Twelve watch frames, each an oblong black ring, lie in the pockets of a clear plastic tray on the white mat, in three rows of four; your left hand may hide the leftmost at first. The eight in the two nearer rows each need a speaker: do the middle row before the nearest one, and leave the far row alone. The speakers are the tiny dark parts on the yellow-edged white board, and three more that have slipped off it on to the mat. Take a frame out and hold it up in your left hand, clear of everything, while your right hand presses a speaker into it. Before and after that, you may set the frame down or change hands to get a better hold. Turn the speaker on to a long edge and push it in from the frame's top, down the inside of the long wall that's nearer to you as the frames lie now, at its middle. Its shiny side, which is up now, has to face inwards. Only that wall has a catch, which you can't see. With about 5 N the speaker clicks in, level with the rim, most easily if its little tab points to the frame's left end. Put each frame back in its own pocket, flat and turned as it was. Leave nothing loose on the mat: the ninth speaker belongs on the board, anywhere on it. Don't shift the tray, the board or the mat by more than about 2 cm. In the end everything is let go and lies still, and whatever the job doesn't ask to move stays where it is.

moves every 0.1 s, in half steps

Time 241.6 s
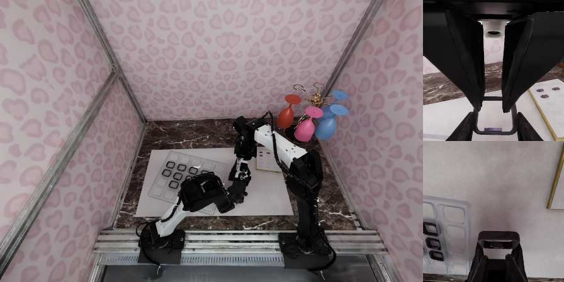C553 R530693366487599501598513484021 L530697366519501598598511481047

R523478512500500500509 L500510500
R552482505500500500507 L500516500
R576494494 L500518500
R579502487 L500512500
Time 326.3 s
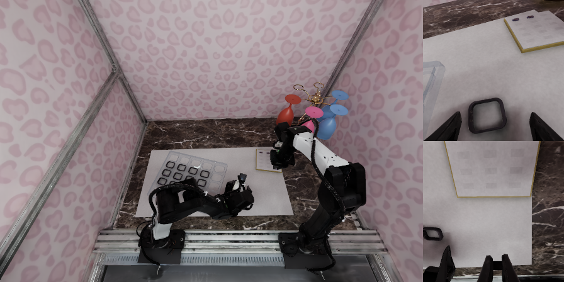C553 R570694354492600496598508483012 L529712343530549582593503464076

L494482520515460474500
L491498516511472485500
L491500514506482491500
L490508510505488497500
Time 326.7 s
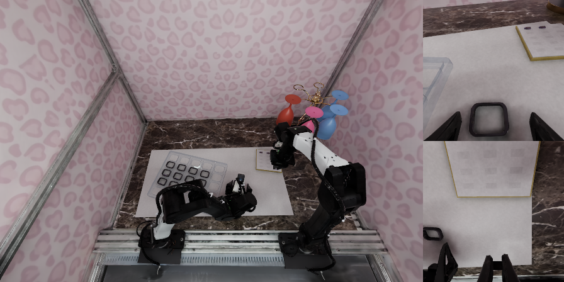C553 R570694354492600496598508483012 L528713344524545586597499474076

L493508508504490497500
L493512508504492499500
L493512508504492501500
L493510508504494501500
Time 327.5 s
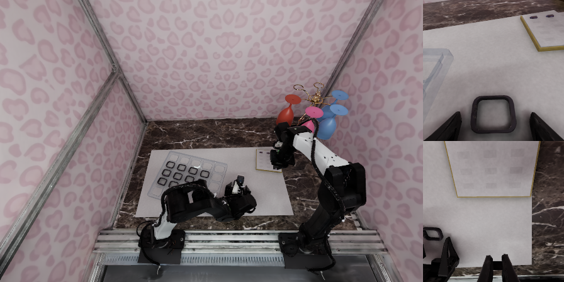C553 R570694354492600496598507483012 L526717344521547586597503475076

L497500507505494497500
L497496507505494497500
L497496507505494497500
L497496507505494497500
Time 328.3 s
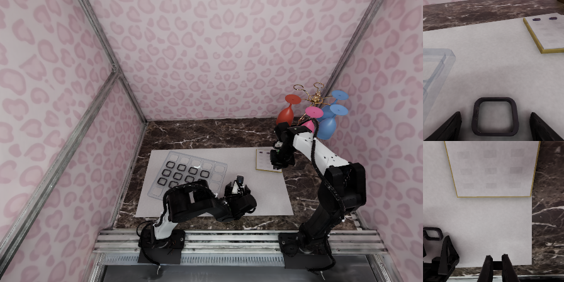C553 R570694354492600496598507483012 L526718345519545587597502477076

hold
hold
hold
hold
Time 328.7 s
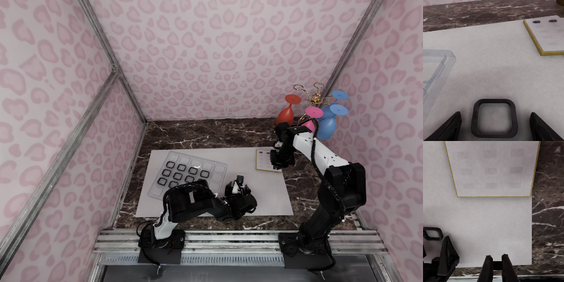C553 R570694354492600496598507483012 L526717345519545587597502478076

hold
hold
L498502498500500502460
L498502500500500502460
L500502500500500502460
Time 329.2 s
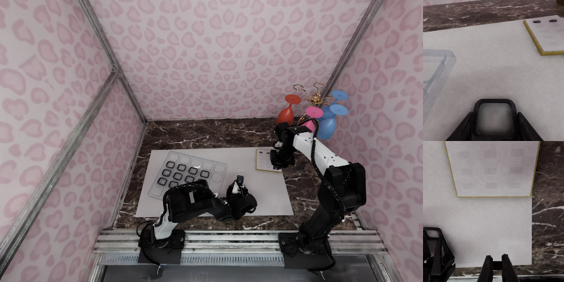C553 R570694354492600496598507483012 L526717345519545587597502478048

L500502500500500500460
L500500500500500500460
L498502500500500500460
L500478498
L500456498
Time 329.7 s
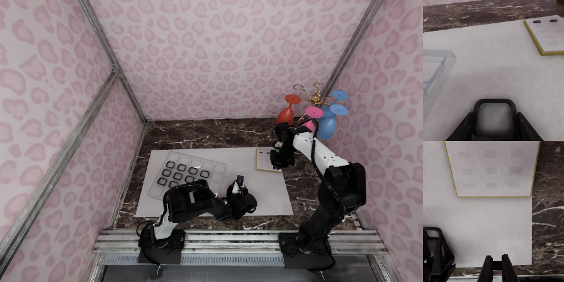C553 R570694354492600496598507483012 L526717345519545587598503478048

L501430514510500500490
L504406530520500498490
L509412531522500495490
R487496505 L511420551530500496490
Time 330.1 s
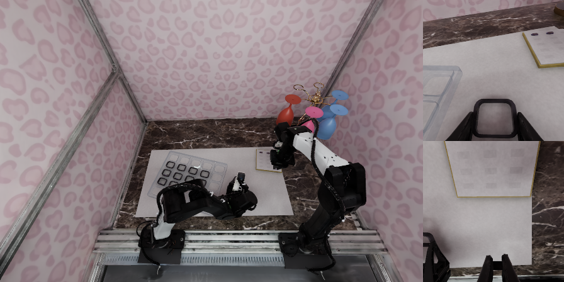C553 R570694354492600496598507483012 L526710347518540590597506478048

R472494512 L514424569538500494490
R470492514 L516432564537500492490
R448486525500500502490 L516444564540500494490
R435488530498502502490 L519448561542502495490
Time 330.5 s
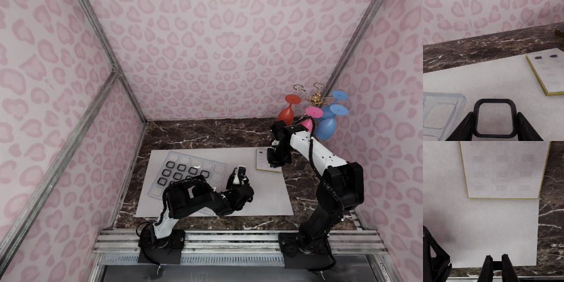C553 R565692356491600499598509485012 L527704357517526595597510480048

R434492526 L519446553539504492490
R428492525 L514444546537502490490
R425490524495504503490 L513442534535504491490
R418488529496504503490 L516444529532504489490
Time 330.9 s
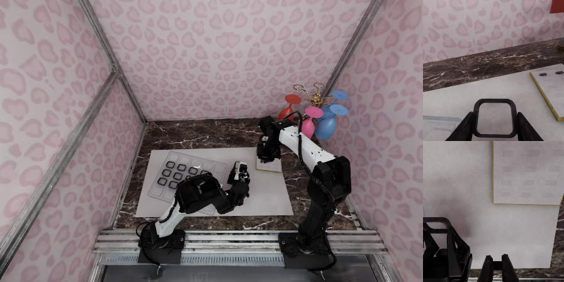C553 R554689361490600500599510486012 L528702364517511598597514482048

R440494517494504501490 L512456520525504491490
R440496515494504501490 L509462512517506492490
R434496518492506502490 L509468504513506493490
R427496523494504501490 L509474502509506494490
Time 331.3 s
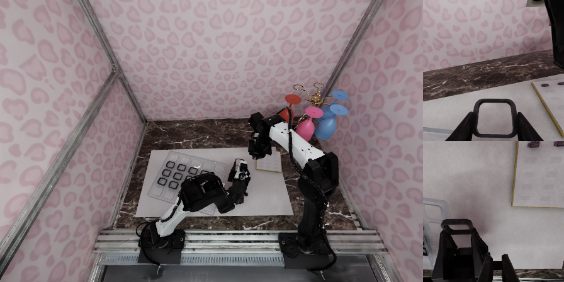C553 R544687366489599501598511486012 L529699366516504599598514484048

R422504518494502501490 L509480502507506494490
R432512508494504501490 L509484502505506495490
R444516504492504502490 L509488502503506495490
R462516502494504499490 L506492501
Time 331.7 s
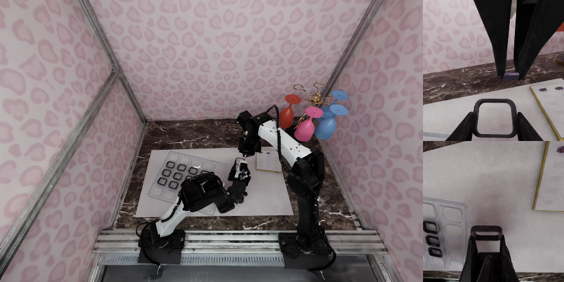C553 R533687368488599502598512486012 L529697366517502598598512483048

R473524498494504501490 L504496501
R482530492494502501490 L504498499
R483536489
R482534492
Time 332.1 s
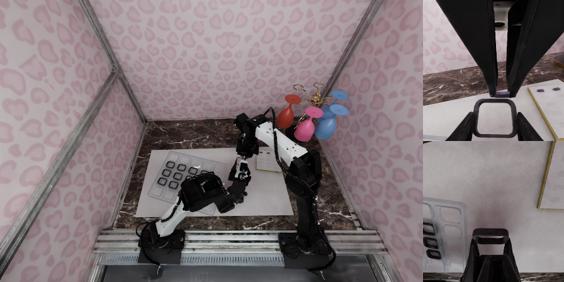C553 R532691366490599499598510485012 L530697366519501598598512481048

R481524496
R481518498
R483518495
R485518495
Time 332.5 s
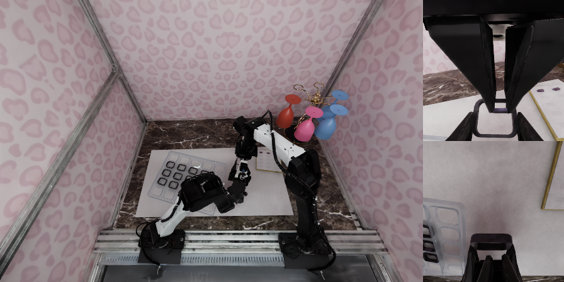C553 R531694366490600498598509485012 L530697366519501598598512481048

R485512495
R485504499
R486496501503500505490
R488494501503500505490
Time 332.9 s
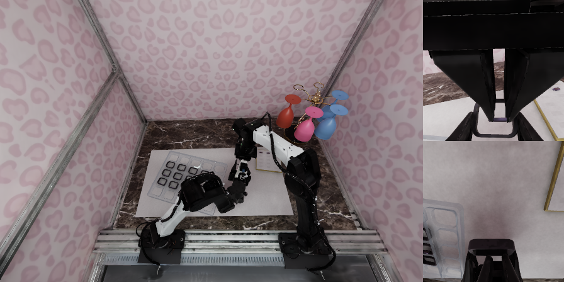C553 R531696365490600498598509485012 L530697366519501598598512481048

R489494498
R489492498
R489490498
R492492500
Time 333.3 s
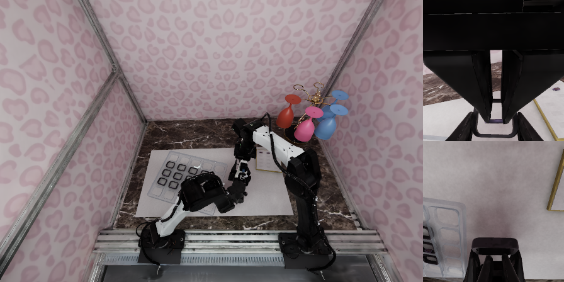C553 R530696365489599499598511485012 L530697366519501598598512481048

R496494501
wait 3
R500508500498500498490
R500516500
R500520500495500497490
R502524500495500495490
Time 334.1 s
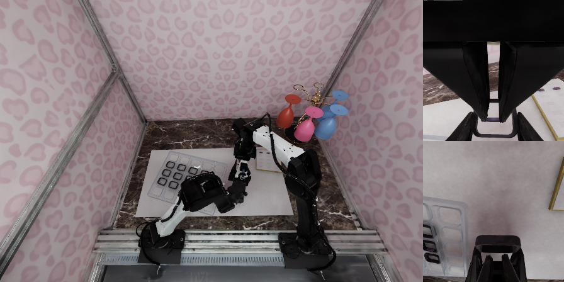C553 R529696365488599499598512485012 L530697366519501598597512481047

R502528498493500495490
R502532498492500493490
R504536497491500494490
R504540497491500494490
R504544497488500492490
R504546497488500492490
R504548497488500492490
R504542497491500494490
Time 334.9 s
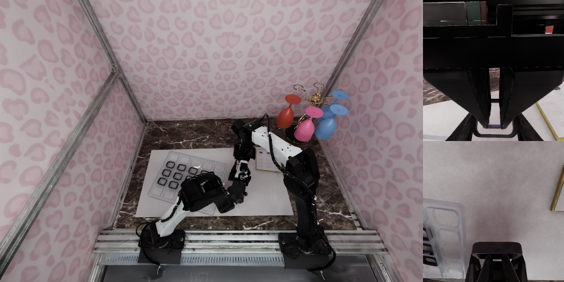C553 R529698365489599497598510485012 L530697366519501598597512481047

R503538504493500495490
R502538510495500497490
R503540514
R503538514
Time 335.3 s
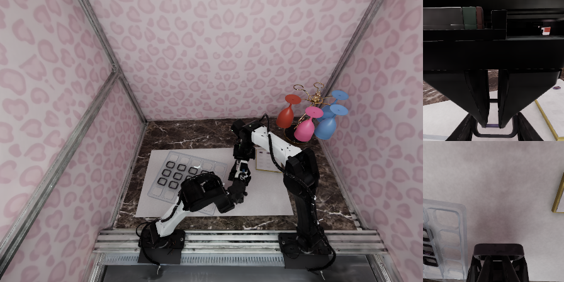C553 R529698365489599497598511485012 L530697366519502598597513481047

R503542514
R503542514 L500494500
R504540511 L500492500
R508538507495500495490 L500492500
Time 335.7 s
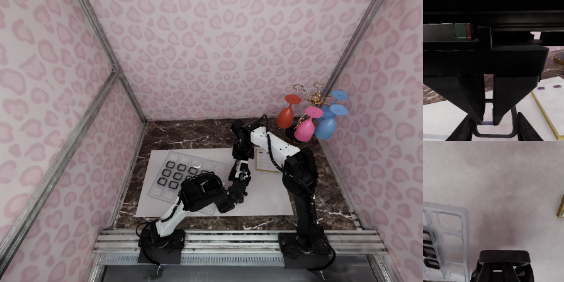C553 R528700367487599498598512485012 L530698366519502598597513481047

R509536504494500493490 L500494500
R511534502494500493490 L500494500
R511534502494500493490 L500496500
R511534502494500493490 L500496500
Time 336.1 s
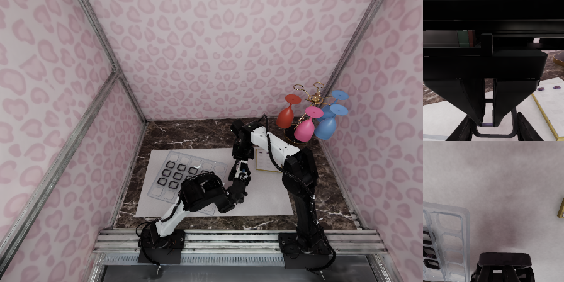C553 R528700367487599498598512485012 L530697366519502598597513481047

R511532502494500493490
R511528502495500495490
R511520502497500495490 L500494500
R511516502 L500490500
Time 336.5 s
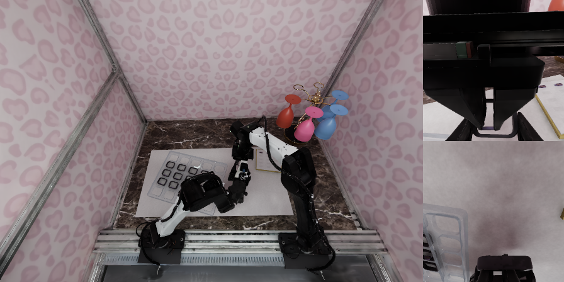C553 R527702367488599496598511485012 L530699366519504598597514481047

R511514502 L500488500503500495490
R511512502 L500486500505500495490
R511512502 L500486500505500495490
R511512502 L500486500505500495490
R511512502 L500486500505500495490
R511512502 L500486500503500495490
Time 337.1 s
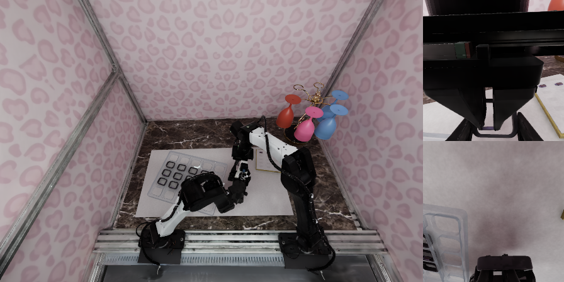C553 R527702367488599496598511484012 L529699366519503598597515481047

R511512502 L500486500503500493490
R511512502 L500488500503500493490
R511512502 L500488500503500493490
R511512502 L500488500503500493490
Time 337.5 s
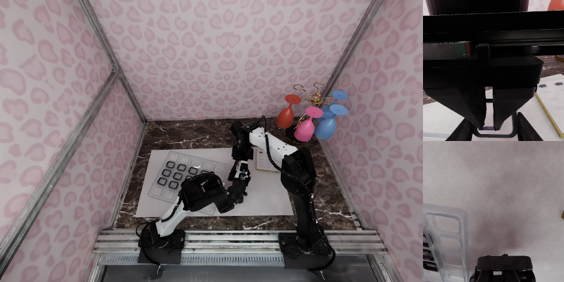C553 R527702367488599496598512484012 L529699366519503598597515481047

R511502496 L500488502503500493490
R510490490 L500488502503500493490
R511484485 L500488500503500493490
R511478483 L502488500503500493490
R509472486 L500490500
R509468486504500497490 L500492502
R509464486 L500496502
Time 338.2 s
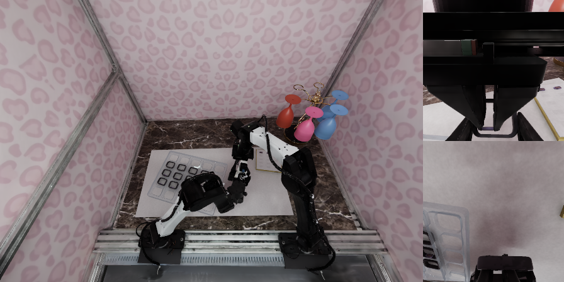C553 R527700366487599496598512485012 L529697366519501598597512481047

R509462486506500499490
R508460488 L502504500
R508458488506500501490 L502508500497500507490
R508464488 L500514500496500509490
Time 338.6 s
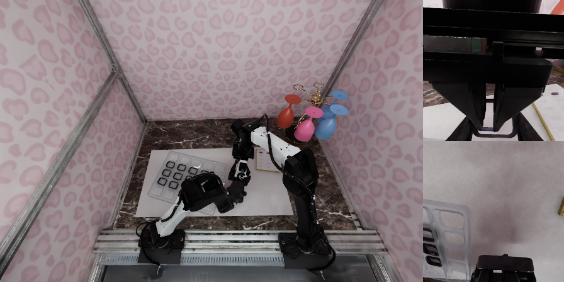C553 R527698366486599498598513485012 L530695366519498598598508481047

R508466488 L500516502494498509490
R508468488 L500518502494498511490
R508468488 L500518500494500511490
R508468488 L500518500494500511490
